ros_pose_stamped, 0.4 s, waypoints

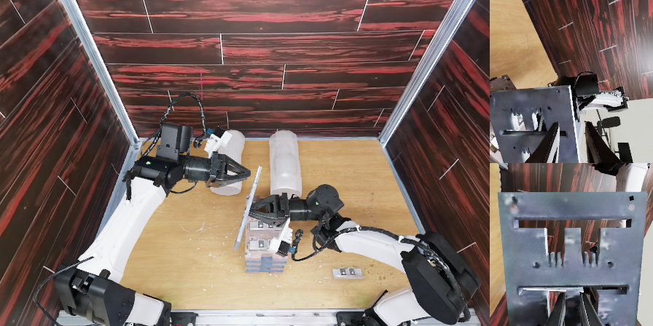R 219 44 286, -6 99 11, -20 -12 97, 12. L 278 63 365, 3 -96 -26, -33 -26 91, 22. Camera -111 57 890, 63 0 -78, 0 -100 -1
right_pose: {position: {x: 0.2193, y: 0.0435, z: 0.2856}, orientation: {x: -0.090, y: 0.663, z: 0.741, w: 0.052}}
right_gripper: {position: 0.0120}
left_pose: {position: {x: 0.2776, y: 0.0633, z: 0.3649}, orientation: {x: 0.785, y: -0.122, z: 0.113, w: 0.597}}
left_gripper: {position: 0.0225}

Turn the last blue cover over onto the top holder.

right_pose: {position: {x: 0.2135, y: 0.0383, z: 0.3255}, orientation: {x: -0.127, y: 0.615, z: 0.772, w: 0.103}}
right_gripper: {position: 0.0000}
left_pose: {position: {x: 0.2786, y: 0.0631, z: 0.3604}, orientation: {x: 0.786, y: -0.116, z: 0.112, w: 0.597}}
left_gripper: {position: 0.0226}
